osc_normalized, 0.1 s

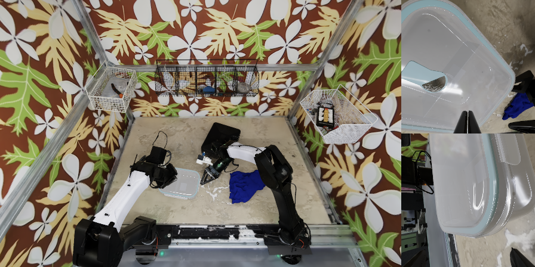R 229 54 62, -56 68 -48, 46 -23 -86, 84. L 225 197 112, 23 -37 -90, 50 -75 44, 0. Camera -104 63 864, 63 1 -78, 0 -100 -1

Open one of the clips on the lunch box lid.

[0.002, 0.002, 0.001, 0.000, 0.000, 0.000, -0.81, -0.004, -0.001, -0.001, -0.001, 0.004, 0.001, 1.00]
